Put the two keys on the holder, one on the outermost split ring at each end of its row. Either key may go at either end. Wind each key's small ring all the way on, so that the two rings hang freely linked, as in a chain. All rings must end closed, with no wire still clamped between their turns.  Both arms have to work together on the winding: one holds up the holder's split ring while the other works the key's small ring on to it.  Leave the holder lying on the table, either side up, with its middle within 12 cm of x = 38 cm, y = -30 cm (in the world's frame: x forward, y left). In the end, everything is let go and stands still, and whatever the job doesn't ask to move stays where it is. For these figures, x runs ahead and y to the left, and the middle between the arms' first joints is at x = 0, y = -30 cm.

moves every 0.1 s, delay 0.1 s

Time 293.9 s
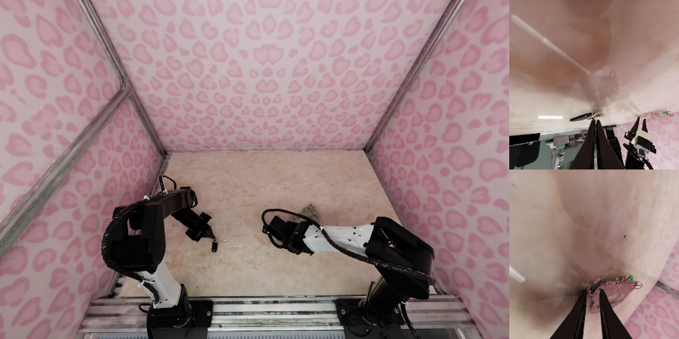C550 R536695336515583554521444580017 L456693328550585482557483580003

R500504503
R500505501
R501506500
R501506499
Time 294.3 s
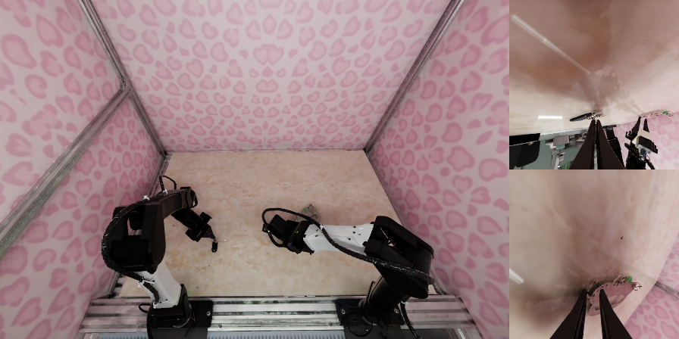C550 R536695337515582555521443579017 L456693328550585482557483580003

R501506498
R502506498
R502506498
R502506498
R502506497
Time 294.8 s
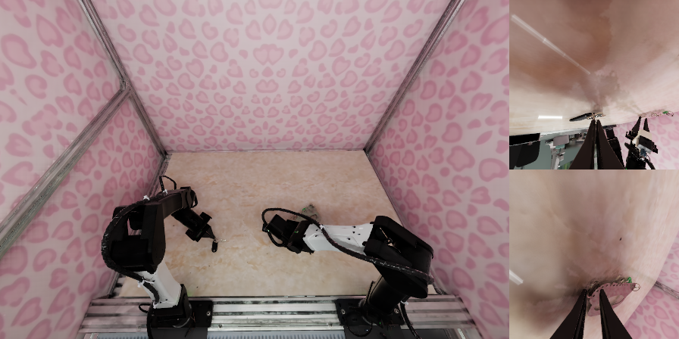C550 R536695337515582556521442579017 L456693328550584482557483580003

R502506497
R502506497
R502506496498500499493
R502506496498500499493
R502505496498500499491
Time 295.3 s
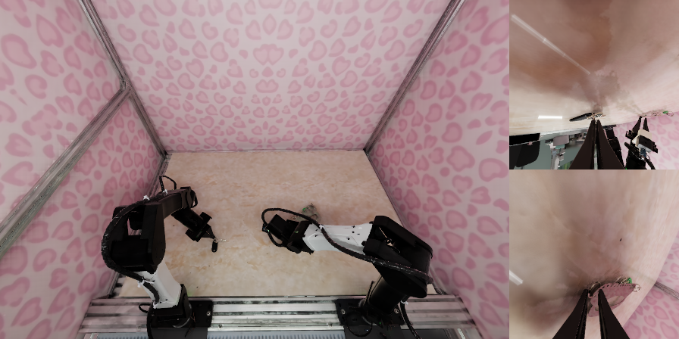C550 R536696337515582555521443579011 L456693328550584482557483580003

R502504496498500499492
R502503496498500499495
R502503496
R502503496
